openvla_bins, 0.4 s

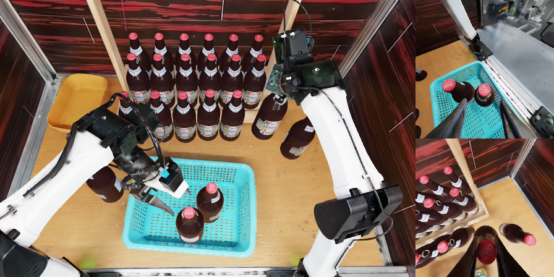R 209 -146 735, 18 -17 97, 92 37 -10, 29. L -68 138 610, 66 69 31, -56 72 -42, 55. Camera 867, 3 -48 -88

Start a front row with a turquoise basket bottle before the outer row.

128 128 128 129 128 128 0 128 128 128 128 128 128 152
